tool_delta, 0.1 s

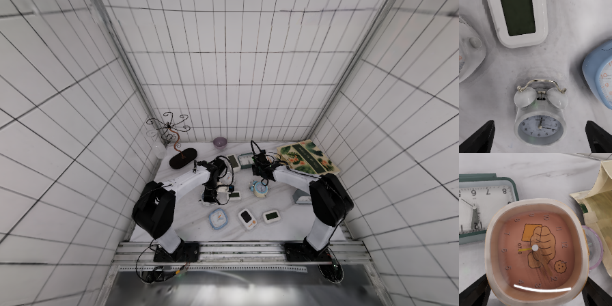R 220 709 480, 22 73 64, 97 -23 -7, 92. L -91 718 313, -1 100 0, -5 0 -100, 92. Camera 800, 0 76 65, 100 0 0

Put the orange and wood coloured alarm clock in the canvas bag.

R523514497476506527495 L500500500500500500501
